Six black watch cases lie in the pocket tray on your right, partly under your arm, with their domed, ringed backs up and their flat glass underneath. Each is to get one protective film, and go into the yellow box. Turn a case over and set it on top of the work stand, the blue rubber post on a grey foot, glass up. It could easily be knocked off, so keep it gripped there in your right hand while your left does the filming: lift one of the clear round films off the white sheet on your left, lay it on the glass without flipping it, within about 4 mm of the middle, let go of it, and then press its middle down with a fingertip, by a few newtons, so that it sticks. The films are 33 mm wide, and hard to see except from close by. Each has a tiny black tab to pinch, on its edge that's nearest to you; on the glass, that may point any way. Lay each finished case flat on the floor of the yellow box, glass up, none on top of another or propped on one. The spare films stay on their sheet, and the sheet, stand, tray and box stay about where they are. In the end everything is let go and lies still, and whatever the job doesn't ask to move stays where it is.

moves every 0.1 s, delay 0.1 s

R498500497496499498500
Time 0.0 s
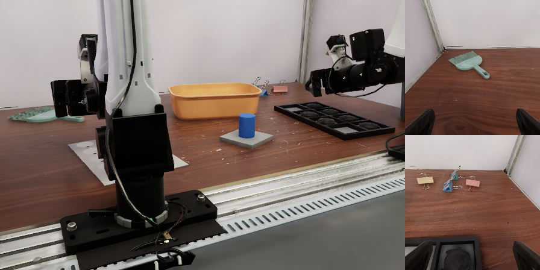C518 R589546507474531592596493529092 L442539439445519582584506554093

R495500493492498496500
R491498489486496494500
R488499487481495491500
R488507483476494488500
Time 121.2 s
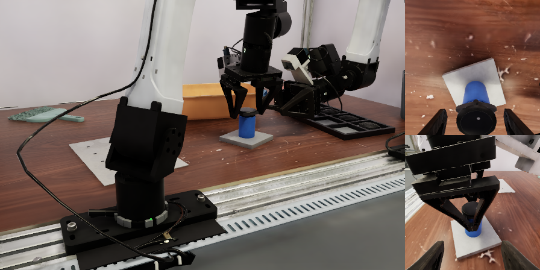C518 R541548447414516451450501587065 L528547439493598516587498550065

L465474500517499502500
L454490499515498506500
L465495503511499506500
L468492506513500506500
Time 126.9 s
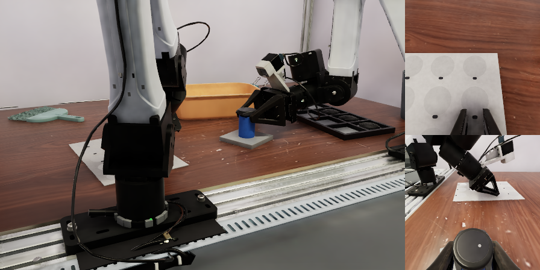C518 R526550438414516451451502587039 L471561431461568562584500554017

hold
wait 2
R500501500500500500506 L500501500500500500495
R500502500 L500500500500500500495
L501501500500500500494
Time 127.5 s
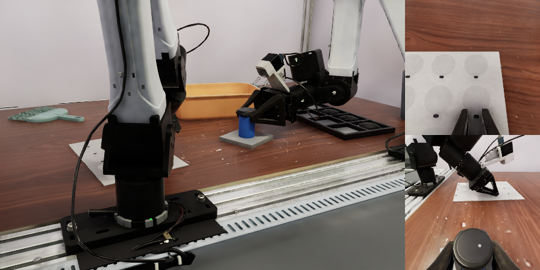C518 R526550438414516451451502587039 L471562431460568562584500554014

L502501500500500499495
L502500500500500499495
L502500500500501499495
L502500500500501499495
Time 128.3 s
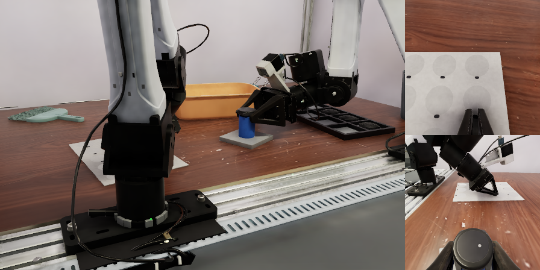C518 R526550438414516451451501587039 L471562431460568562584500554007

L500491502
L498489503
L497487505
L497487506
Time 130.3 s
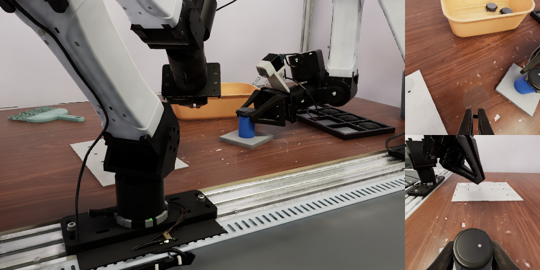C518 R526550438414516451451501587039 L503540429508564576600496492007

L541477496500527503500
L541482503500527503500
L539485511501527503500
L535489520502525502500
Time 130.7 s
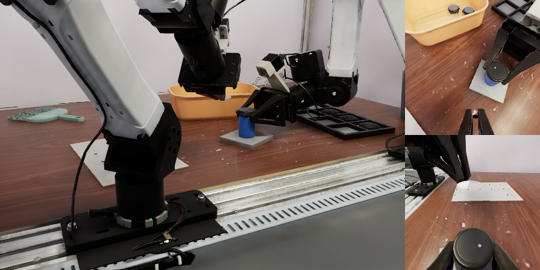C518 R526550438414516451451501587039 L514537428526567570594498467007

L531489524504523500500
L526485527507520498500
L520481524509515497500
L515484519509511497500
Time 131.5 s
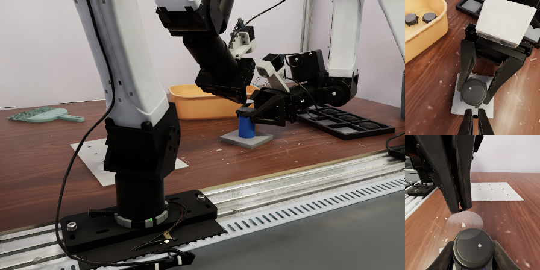C518 R526550438414516451451501587039 L525540435543568559581498442007

L503500509505502499500
L502502507504502499500
L502501507504502499500
L501497507504501499500
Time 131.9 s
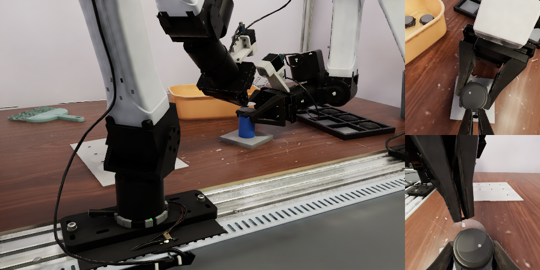C518 R526550438414516451451501587039 L526542436545568559580498440007

L501495507504501499500
L501494506504501500500
L500494505503501500500
L500495505503500500500
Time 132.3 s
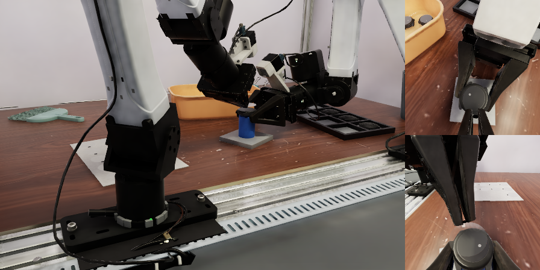C518 R526550438414516451451501587039 L526542436545567559580499440007

L500495505503500500500
L500495505503500500500
L500496504
L500496503
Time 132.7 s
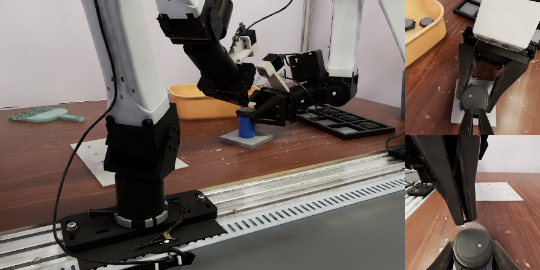C518 R526550438414516451451501587039 L526542437546566560580500440007

L500497502
L500498502
L500498502
L500498502
L500498501
L500498501
L500498501
L500498501
L500498501
L500498501
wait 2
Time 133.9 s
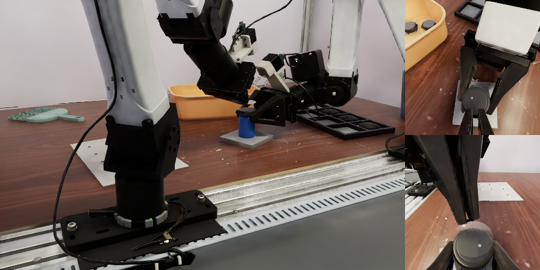C518 R526550438414516451451501587039 L526541437545565560580500440007

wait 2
L500503500499500500500
L500506500498500500500
L500508500497500501500
L500509499497500501500
L500509499497500501500
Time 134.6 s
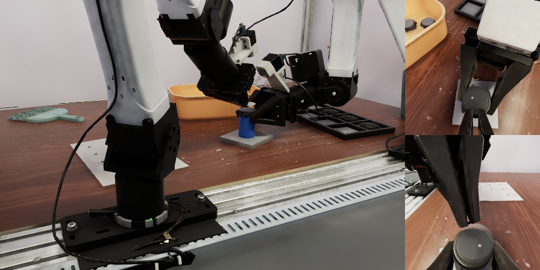C518 R526550438414516451451501587039 L526542437545567560580500440007

L500507499
L500506499
L500504499
L500502499
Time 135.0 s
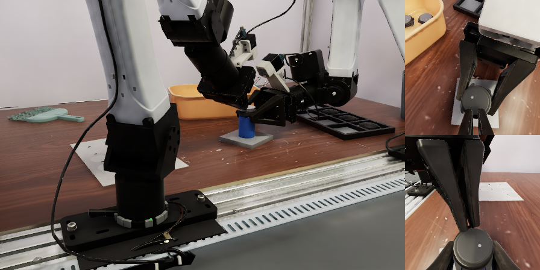C518 R526550438414516451451501587039 L526544437544568559580500440007

L501502499
L500502499
L500502499
L500502499
L501502499
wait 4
L500500499500500500514
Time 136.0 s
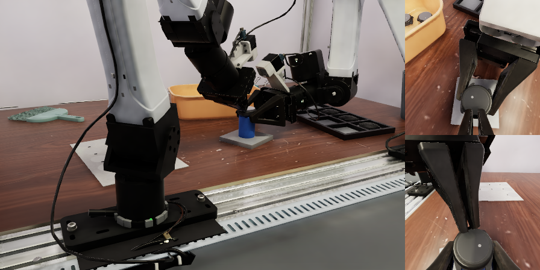C518 R526550438414516451451501587039 L526544437544568558580499440007

L500500500500500500512
L500500500500500500507
hold
hold
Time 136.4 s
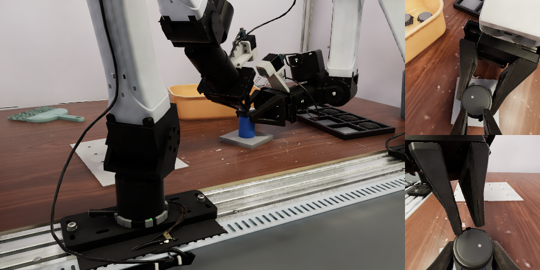C518 R526550438414516451451501587039 L526544437544568558580500440018

hold
L500498500
L500496500501500499500
L500494500
L500492500502500499500
L501492500
L500493500
L500494500
L500494500
L500494500
L500495500
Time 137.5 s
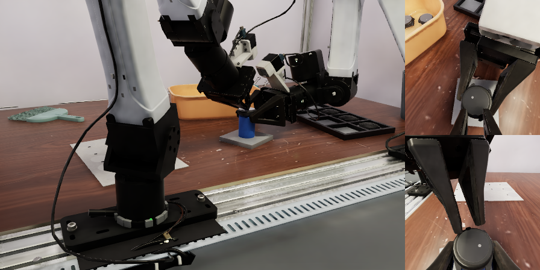C518 R526550438414516451451501587039 L526543437544567559580500440018

L500497500
hold
hold
hold
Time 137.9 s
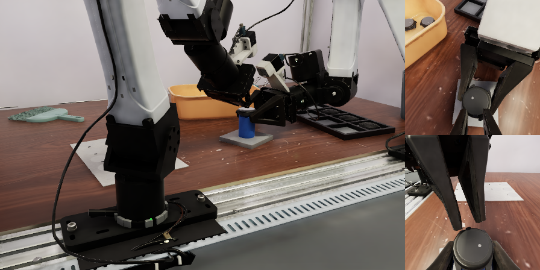C518 R526550438414516451451501587039 L526542437545567559580500440018

hold
hold
L505492506504501497500
L509484511508501495500
L514477516512501493494
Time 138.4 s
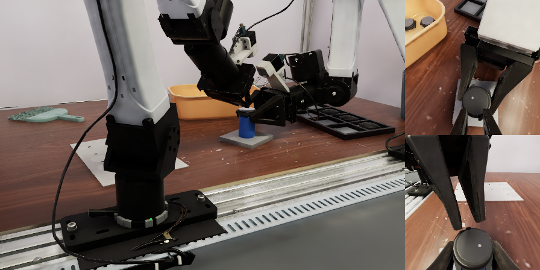C518 R526550438414516451451501587039 L526542438545566560580500440018

L516472520515500491494
L514483516510500493491
L509496511505500496493
L505510507499500499495
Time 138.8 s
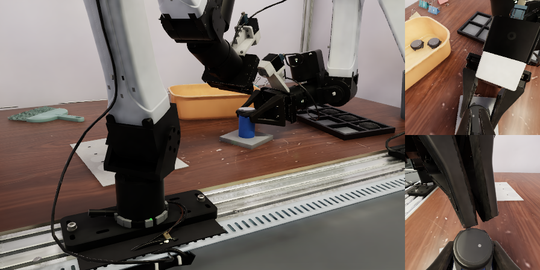C518 R526550438414516451451501587039 L529536441548558566580502440009

L503516504497500501500
L503518503496500501500
L503516502497500501500
L503512502
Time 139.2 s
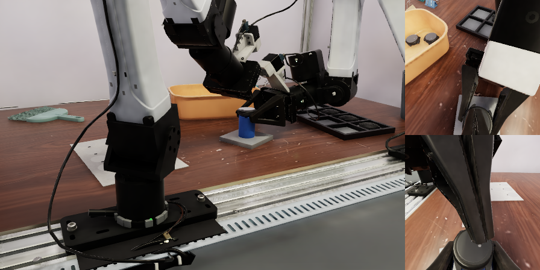C518 R526550438414516451451501587039 L529541442548560564580501440000

L503507502
L502504502
L502504502
L502504501
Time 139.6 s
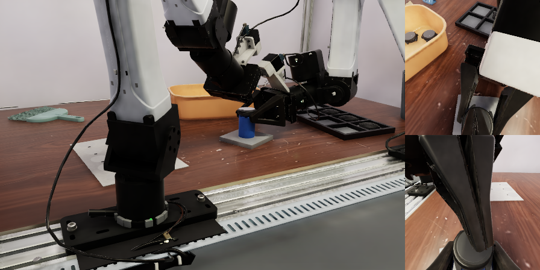C518 R526550438414516451451501587039 L530542443548561564580500440000

L501504501
L500503500
L499505498498500501500
L498507496496500501500
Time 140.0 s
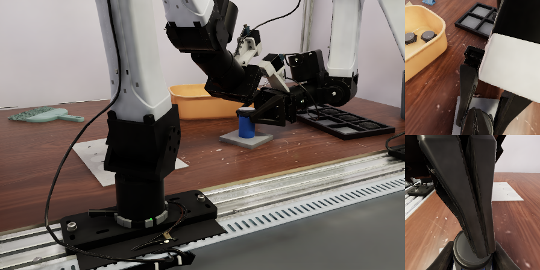C518 R526550438414516451451501587039 L530542443548560564580500440000

L497510494495500502500
L496511492494500502500
L496512491494500503500
L495513490493500503500
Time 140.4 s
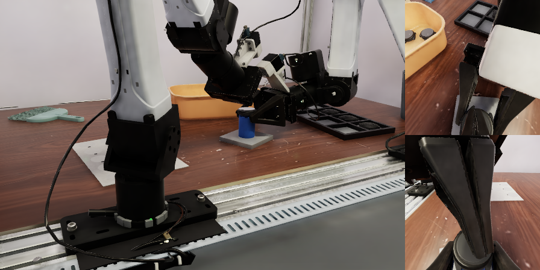C518 R526550438414516451451501587039 L530543443548562563580500440000

L496512492494500503500
L496510493495500502500
L497508494496500502500
L497508494496500502500
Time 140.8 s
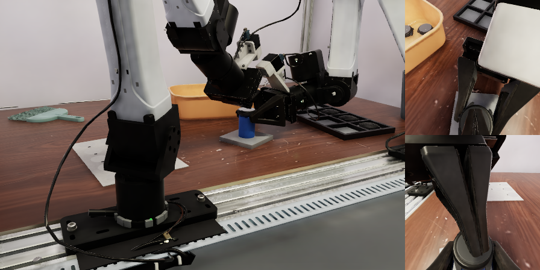C518 R526550438414516451451501587039 L530544442547563562580499440000

L497508494496500502500
L497508494496500502500
L497508494496500502500
L497508494496500502500
L497507495496500502500
L497507495496500502500
L497507495496500502500
L497506495497500501500
L498506496
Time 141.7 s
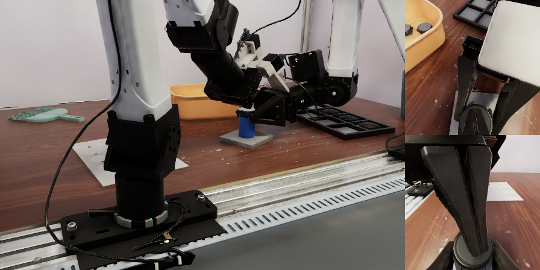C518 R526550438414516451451501587039 L530544442547564561580499440000

L498506496
L498506496
L498506496
L499505496
L499505495
L499505496
R500500500500500500504 L501499500501500499500
L503492505505500498500
L505486510508500496500
L507479515512500495500
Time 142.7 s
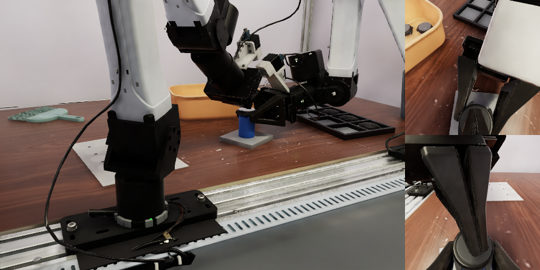C518 R526550438414516451451501587039 L530544442547564561580499440000

R501500500500500500528 L506480514511500495500
R500500500500500500528 L506480513510500495500
R500497500501500501518 L506481513510500496500
R497488502504500505500 L506481513509500496500
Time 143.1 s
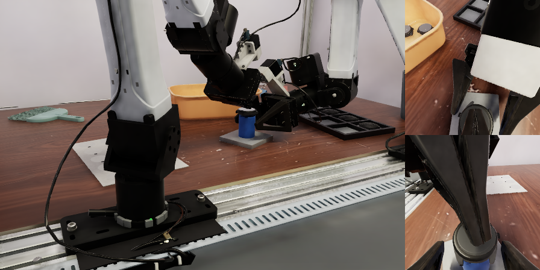C518 R527554438415519451451507587065 L530544442547563562580499440000

R497486502504500506500 L506481513509500496500
R497486502504500506500 L505481513509500496500
R509485508504500506500 L506481513509500496540
R521485515504500505500 L506481513509500496540
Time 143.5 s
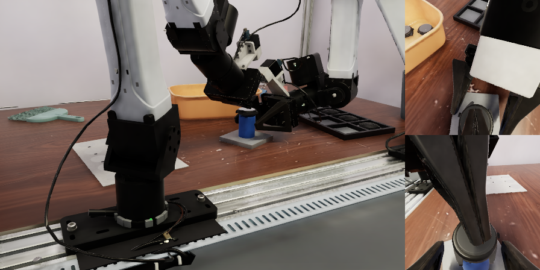C518 R527553438415519451452506587065 L530544442547563562580499440008

R533487520502500502500 L505482512509500496540
R539491520501499499500 L505482511508500496525
R535497512499497497500 L504485509507500497516
R534502509497499489500 L502489504501501501500
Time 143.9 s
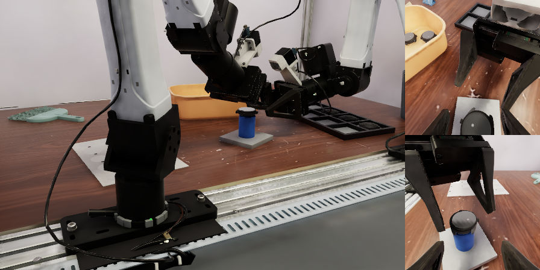C518 R535547447411518457457499590065 L530542444548559564580500440061

R534507509495502482500 L500492500496502505500
R535507512495506478500 L498493497491504509500
R536509515494509475500 L497495494488505512500
R539515514493511471500 L494500489485505514500
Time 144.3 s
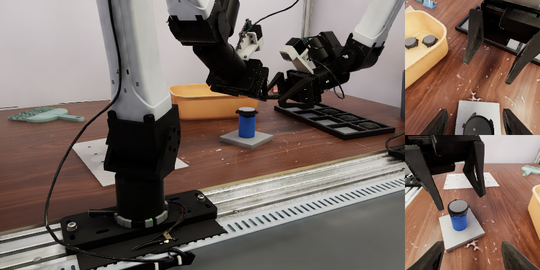C518 R544544455411528464462500593065 L531539445548562563579501439063

R539516512492511470500 L493507484482506516500
R539514512492511470500 L491511483481505517500
R539512512493511471500 L490512482481505517500
R538509513494511472494 L491515483484504513500
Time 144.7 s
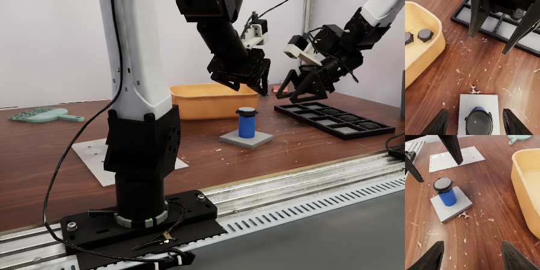C518 R553546463416549476478510597065 L531537444543574552576502435063

R538507513494512473494 L492517485488503510500
R537504515495512473488 L493519487490502508500
R537503516495512473488 L495517491492501506500
R537502517496512474491 L496515493493501505500
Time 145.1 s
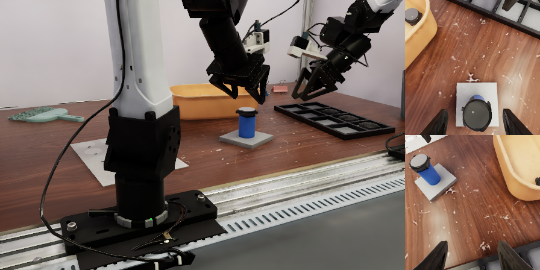C518 R563547470429569486494514599054 L529541442538582543575501433063

R537502517496513474500 L497514494494501505500
R538503516495514474500 L497515495494501505500
R537502517495515474500 L497516495493501505500
R538502518494515474500 L498512495495501504500
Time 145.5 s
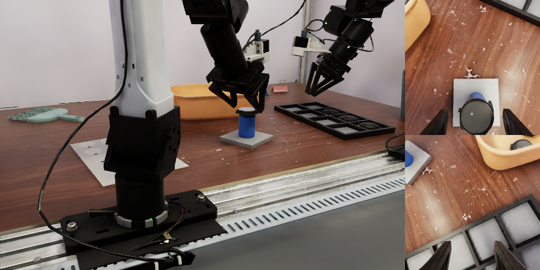C518 R573546478445584496510511599049 L529546441536585539575499433063

R538504518494516474500 L498506496496501504500
R538506517494516473500 L498500497498501503500
R536506514494515475500 L499500497498501503500
R528506508494512481500 L499500497498501503500
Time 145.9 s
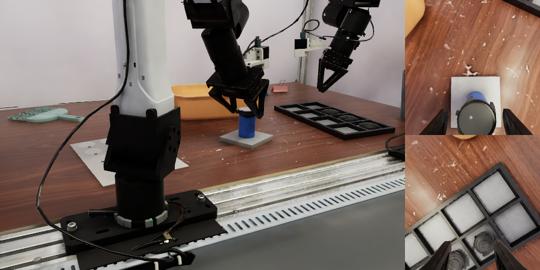C518 R582545487466594503526506596049 L529548440535586537575498433063

R522511503495511482500 L499500497498501502500
R516516499495510484500 L498500497
R512517498495510485500 L498500498
R508515498496508488500 L499500499
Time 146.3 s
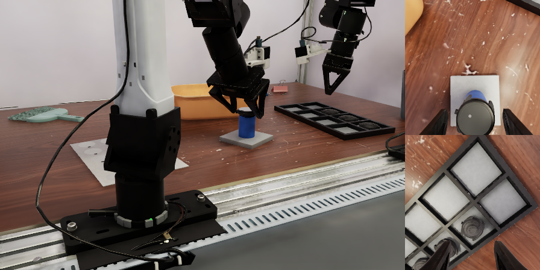C518 R588548490482598505537502593049 L529548440534587535574499433063

R507513498497507490500
R505512498497506491500
R504513497497505492500
R503514496496505493500
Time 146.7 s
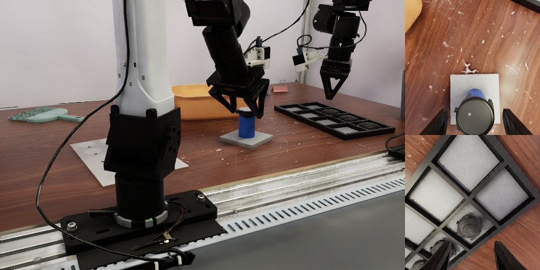C518 R589551490492600505542499591049 L528548440533588535574499433063

R503514496497505493500
R503512495497504494500
R503510494496503496500
R503508493496502497500
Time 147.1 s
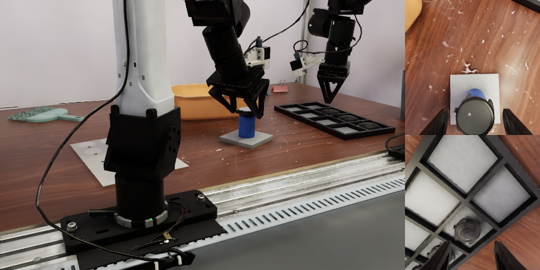C518 R589553491497600506545496589049 L528548440533588535574499433063

R503507493496502497500
R503507493496501497500
R503507493495501498500
R503506493496500498500
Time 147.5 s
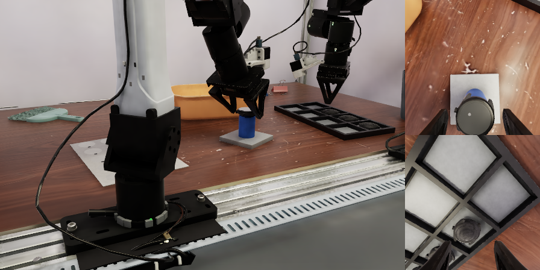C518 R589554491498600506546495589049 L528548440533588535574499433063

R502504494497500499500
R502502495
R501500497
R500500498
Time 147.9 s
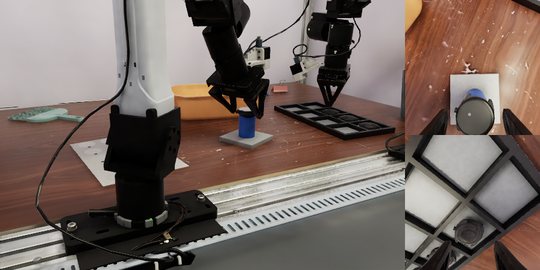C518 R590555490499600504546497589049 L528548440533588535574499433063

hold
hold
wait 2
L500500500501500500494
L500500500500500500494
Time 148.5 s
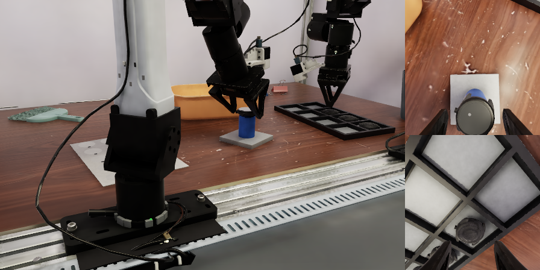C518 R590556489499600503546497589049 L528548440533588535574499433062

L500501499500500500488
L499501499500500501488
L499501499500500501488
L499501499500500501488
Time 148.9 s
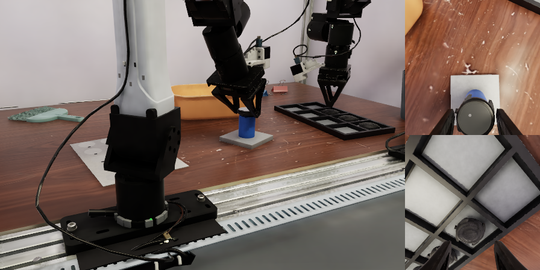C518 R590556489499600503546497589049 L528548440534587535574499433046

L499501499500500500488
L500501499500500500488
L500501499500500500488
L500501499500500500494
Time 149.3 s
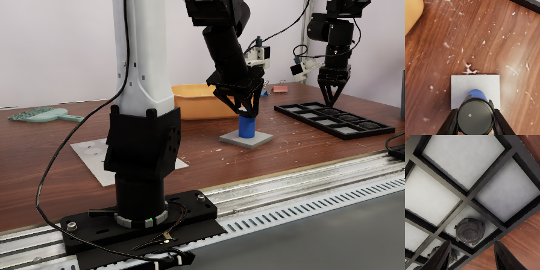C518 R590556489499600503546497589049 L528548440533587535574499433038

L500501499500500500494
R499503500 L500493499502500499494
R499507500 L500485500504500498504
R499511499 L498472505508498496500
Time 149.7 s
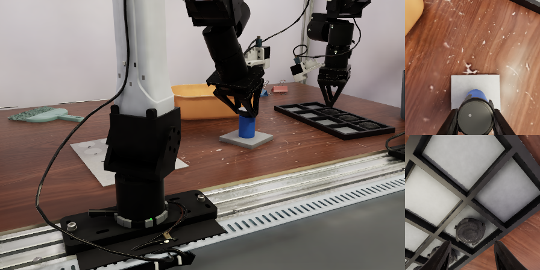C518 R590556489499600503546497589049 L528548440533587536574499433038

R500515499 L496460511512495494500
R499512501 L489466523510487495500
R499508502 L484478535507480495500
R498504503 L478488545503474496500
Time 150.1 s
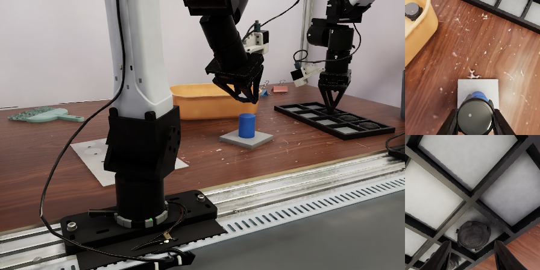C518 R590559488500600502546498589049 L528541442535583544577502436038

R499503502 L476491550502471495500
R499503501 L476492551502470495500
R499503500 L476491550503470495500
R500502500 L476491551503470495500
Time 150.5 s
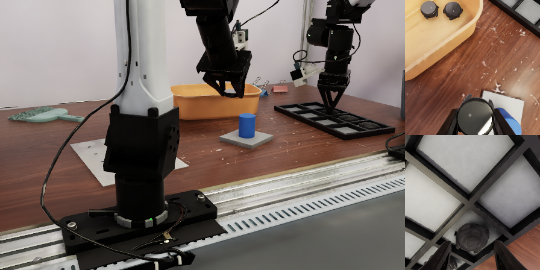C518 R590559489499600503546497589049 L521541455524583551591500458038

L475491551503470495500
L474491550503469496500
L472492549503469496500
L472493547502469496500
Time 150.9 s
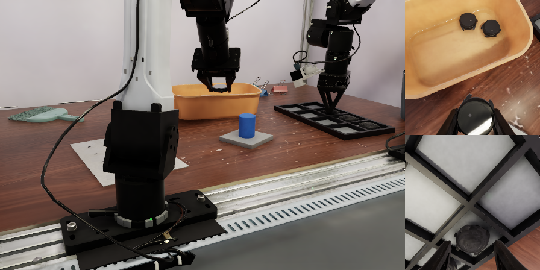C518 R590559489499600503546498589049 L515541469512582557599497483038

L470495545501469496500
L469497543500469497500
L469499541500468497500
L468500539499468497500
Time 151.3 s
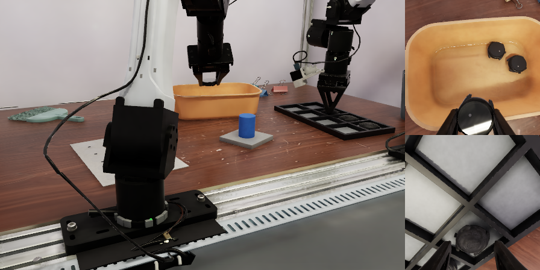C518 R590559489499600503546498589049 L508540484499580560599494511038

L469500535499469497500
L473500523498476498500
L475501518498479499500
L477502514497481500500
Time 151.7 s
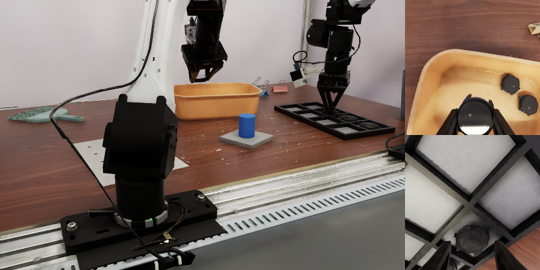C518 R590559489499600503546498589049 L503540496487580558593490534038

L479502516498482500500
L479503513498484500500
L481503506497487500500
L482502505497489501500
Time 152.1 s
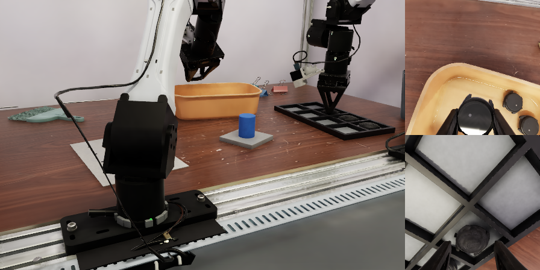C518 R590559489499600503546498589049 L500540502481581556588489547038

L484501505498490501500
L485502506498490501500
L485503505498490501500
L484503506498490501500
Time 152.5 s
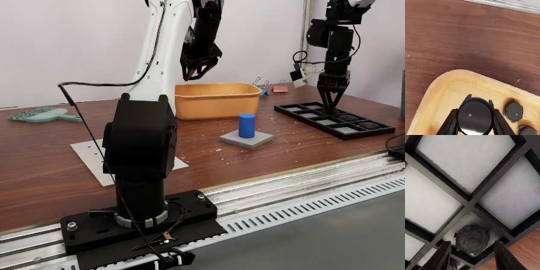C518 R590559489499600503546498589049 L498540504478581554585488552038

L483503505498490501500
L485502502498492501500
L486503499498494502500
L488503497498495502500
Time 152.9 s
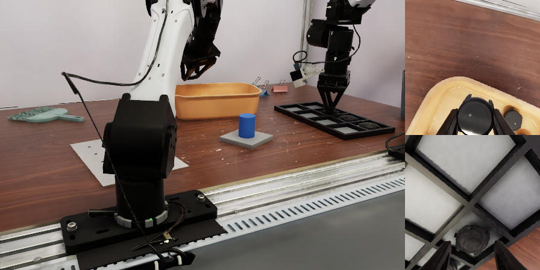C518 R590559489499600503546498589049 L497540506476582553582488557038

L489502498499496502500
L489502499499496502500
L490502499499496502500
L491502499499497502500
